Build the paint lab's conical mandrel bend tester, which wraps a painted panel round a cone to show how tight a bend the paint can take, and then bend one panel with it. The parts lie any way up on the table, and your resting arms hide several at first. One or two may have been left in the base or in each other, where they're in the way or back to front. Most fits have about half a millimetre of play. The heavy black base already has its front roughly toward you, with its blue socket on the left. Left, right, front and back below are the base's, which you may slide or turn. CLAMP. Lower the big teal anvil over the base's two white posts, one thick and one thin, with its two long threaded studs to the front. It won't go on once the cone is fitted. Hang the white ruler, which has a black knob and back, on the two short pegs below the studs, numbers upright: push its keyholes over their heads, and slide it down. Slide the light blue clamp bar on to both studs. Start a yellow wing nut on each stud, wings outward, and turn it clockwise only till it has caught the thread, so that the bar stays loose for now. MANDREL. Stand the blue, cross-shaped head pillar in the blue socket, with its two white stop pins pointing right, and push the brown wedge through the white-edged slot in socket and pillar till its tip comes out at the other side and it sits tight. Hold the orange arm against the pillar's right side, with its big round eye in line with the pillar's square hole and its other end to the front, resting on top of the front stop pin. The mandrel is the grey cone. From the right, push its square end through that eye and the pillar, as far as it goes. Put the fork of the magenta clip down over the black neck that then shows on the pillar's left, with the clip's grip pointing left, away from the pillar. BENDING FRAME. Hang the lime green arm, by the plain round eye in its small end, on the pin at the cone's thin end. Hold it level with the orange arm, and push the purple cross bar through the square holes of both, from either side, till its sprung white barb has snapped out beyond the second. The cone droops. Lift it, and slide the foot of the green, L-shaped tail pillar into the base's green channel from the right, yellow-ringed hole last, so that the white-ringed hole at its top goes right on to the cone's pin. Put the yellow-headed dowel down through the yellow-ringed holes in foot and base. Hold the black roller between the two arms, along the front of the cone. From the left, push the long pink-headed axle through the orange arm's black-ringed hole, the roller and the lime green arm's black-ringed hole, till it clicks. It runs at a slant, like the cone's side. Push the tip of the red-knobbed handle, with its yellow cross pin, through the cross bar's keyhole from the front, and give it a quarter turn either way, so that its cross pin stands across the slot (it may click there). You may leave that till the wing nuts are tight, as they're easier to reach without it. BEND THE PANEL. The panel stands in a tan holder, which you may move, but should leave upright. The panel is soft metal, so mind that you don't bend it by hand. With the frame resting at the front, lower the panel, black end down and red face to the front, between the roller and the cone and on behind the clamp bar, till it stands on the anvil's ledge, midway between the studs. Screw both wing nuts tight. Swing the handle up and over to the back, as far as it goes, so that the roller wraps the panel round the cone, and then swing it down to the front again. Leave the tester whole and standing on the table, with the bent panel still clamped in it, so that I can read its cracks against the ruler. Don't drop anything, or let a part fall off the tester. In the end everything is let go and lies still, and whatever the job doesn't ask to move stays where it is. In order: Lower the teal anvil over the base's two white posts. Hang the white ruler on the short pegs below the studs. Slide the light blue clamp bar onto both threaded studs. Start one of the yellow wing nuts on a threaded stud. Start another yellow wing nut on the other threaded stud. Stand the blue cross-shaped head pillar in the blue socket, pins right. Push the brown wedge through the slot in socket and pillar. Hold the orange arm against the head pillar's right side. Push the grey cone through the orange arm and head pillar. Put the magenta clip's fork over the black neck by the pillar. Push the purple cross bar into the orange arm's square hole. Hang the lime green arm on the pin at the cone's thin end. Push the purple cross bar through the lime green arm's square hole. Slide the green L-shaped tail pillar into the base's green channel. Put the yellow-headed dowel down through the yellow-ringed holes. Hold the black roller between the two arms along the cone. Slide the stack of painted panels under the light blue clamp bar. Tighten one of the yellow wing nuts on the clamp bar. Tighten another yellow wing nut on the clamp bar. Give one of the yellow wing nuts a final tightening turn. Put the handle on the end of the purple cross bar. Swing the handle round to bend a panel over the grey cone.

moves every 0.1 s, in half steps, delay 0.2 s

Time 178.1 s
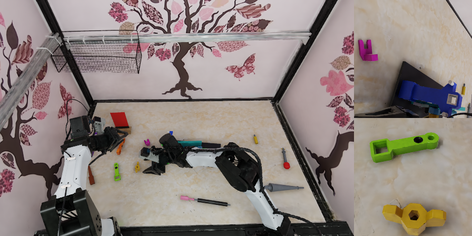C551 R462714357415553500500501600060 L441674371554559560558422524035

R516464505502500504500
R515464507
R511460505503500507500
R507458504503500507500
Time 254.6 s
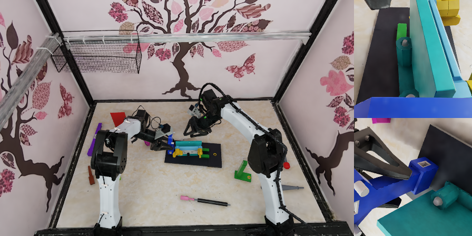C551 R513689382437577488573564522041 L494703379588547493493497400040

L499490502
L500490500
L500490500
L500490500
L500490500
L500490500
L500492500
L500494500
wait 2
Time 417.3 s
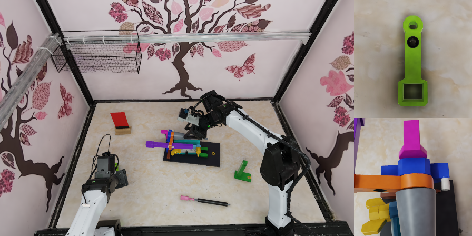C551 R510681380433573509518504598044 L431707339485586548595500530064

L495516535511502502500
L495518535509500501500
L495516532509500501500
L494522529507498500500
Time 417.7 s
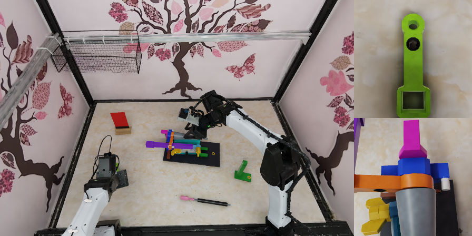C551 R510681380433573509518504598044 L430712341485586548596500529064

L495516520
L496510518504500500500
L496506521
L496510518
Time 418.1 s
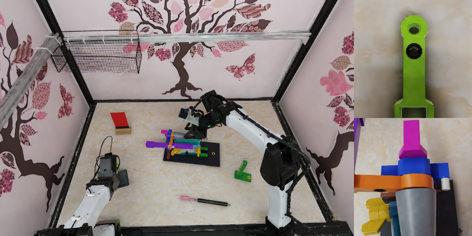C551 R510681380433573509518504598044 L429716343485587548595500530064

L496512514
L497506512
L497506512503500499500
L497508512
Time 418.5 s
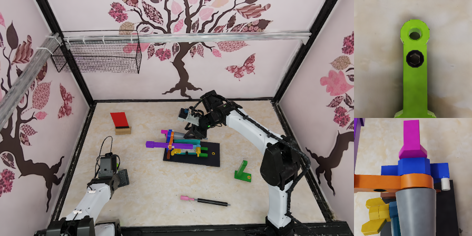C551 R510681380433573509518504598044 L429718344485587548595500530064

L498508511
L498504511
L499500509
L499498509
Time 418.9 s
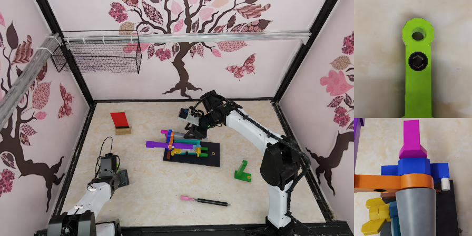C551 R510681380433573509518504598044 L428720344485587547595501530064

L500498507
L499498506
L500498504
hold
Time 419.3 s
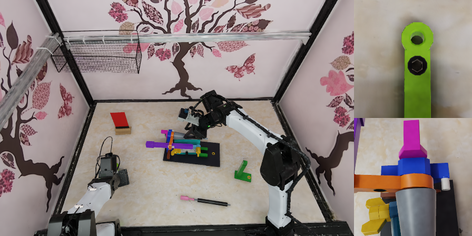C551 R510681380433573509518504598044 L428720345485586548595500530064

hold
L499500502500498500460
L500500500500498500460
L500500500500498500460
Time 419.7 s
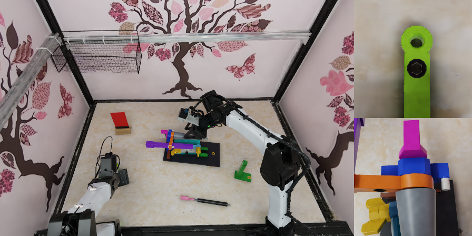C551 R510681380433573509518504598044 L428720345484586549595500530055

L502498501500500500473
L502498501500500500474
L502498501500500500474
hold
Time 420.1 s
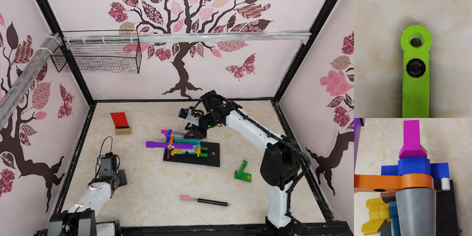C551 R510681380433573509518504598044 L428720345485586548595500530027

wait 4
R499502490490512501500 L500478500
R496506479478522501500 L498456499
R502496473472532504500 L506448487500494500490
R503474469473538507500 L512450477503490499490
R508448467478542510500 L531456468510490499490
R510444464477544511500 L545456464518490497490
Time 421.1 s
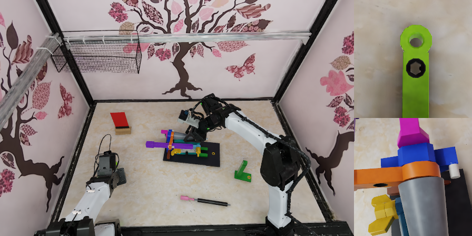C551 R511684377434575507527515595044 L429715345484585550595499531027

R512446465476544513500 L561456474525496494490
R514454466476544513500 L563466477524498491490
R509466477482534510500 L538488481513496494490
R508470479485532509500 L537490492511498493490
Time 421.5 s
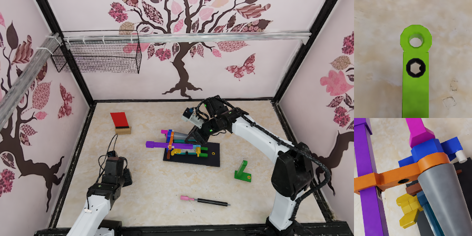C551 R513678371433573511544528585044 L439705342489578562596492528027

R508470479484532511500 L546486502514500492490
R509472477485530509500 L550484507517504492490
R509468477487530511500 L557470514521504489490
R508468479488528512500 L559458519525502485490
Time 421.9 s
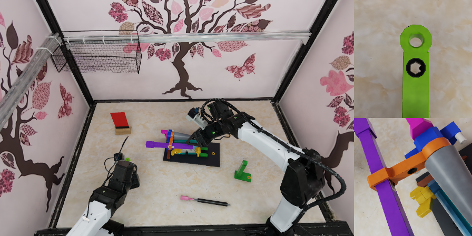C551 R514676366432572513554538575044 L447702341494575566596486525027

R512472477487528513500 L566448522527504483490
R513472475484530514500 L574444521527506479490
R513472475484530514500 L576438521526506476490
R509472477487528513500 L577438519526506476490
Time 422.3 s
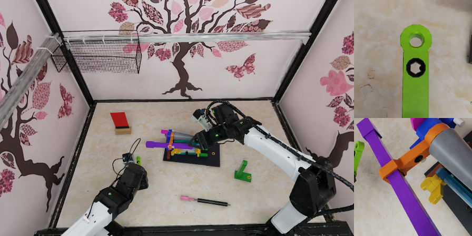C551 R517673361431571515563548561044 L459699341505569572596477515027

R508476479487528513500 L581436514525508475490
R511480478486528515500 L584438509521508473490
R512480480486528515500 L583438506519510472490
R512480480488528516500 L585436503518512471490
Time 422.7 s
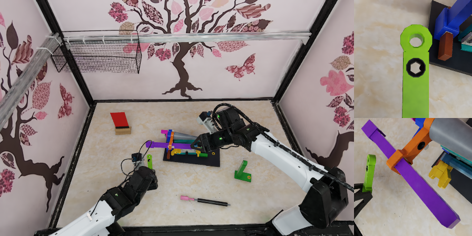C551 R519671356429569517567557547044 L471695340517564575595468505027

R511478478491526515500 L587434499518514471490
R510482480492522514500 L581438498517514473490
R509482482494520513500 L584436500517516473490
R509486485497518512500 L583436502515516472490
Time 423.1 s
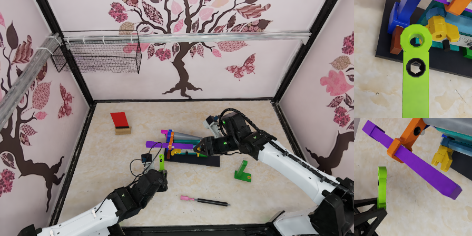C551 R522671351428567520569565533044 L484691338531559575591459495027

R508488486498514511500 L578436503514514473490
R501486494504510509500 L571436510512514472490
R495484501506508509500 L562440517511512474490
R492486502509506508500 L557444521510510476490
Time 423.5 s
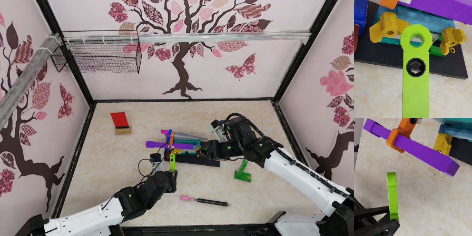C551 R524670347427565521568569524044 L494688337541554574587452486027

R492486505510504506500 L551446520511510478490
R494486506510504506500 L543448517510508480490
R496484507510504506500 L533450515510506483490
R495488509510504504500 L526458518509504485490
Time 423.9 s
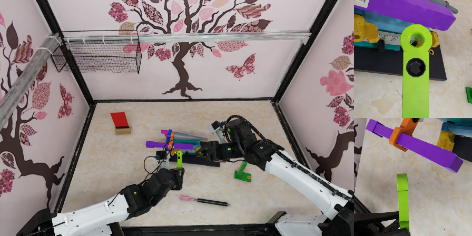C551 R523670346426564522567570523044 L500686338547551572583447483027

R491490511510502504500 L524464522510504487490
R487492513510502504500 L523468523510504487490
R485494517510502504500 L526468523510504487490
R485498517510502504500 L524466522510506487490
